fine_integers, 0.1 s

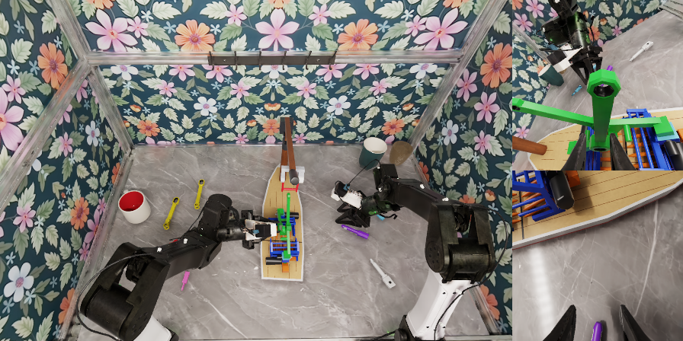R 381 -207 61, 16 64 -75, 94 -33 -8, 41. L 292 15 154, 20 -94 -27, -85 -3 -52, 24. Camera -107 72 900, 63 -1 -78, -1 -100 0
38101,-20692,6107,-21165,-14568,-7200,4083,29197,1474,15357,12362,-18056,15340,2376

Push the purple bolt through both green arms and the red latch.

36906,-23400,6610,-21388,-14253,-8370,4198,28704,3131,15358,12283,-18120,15211,2504
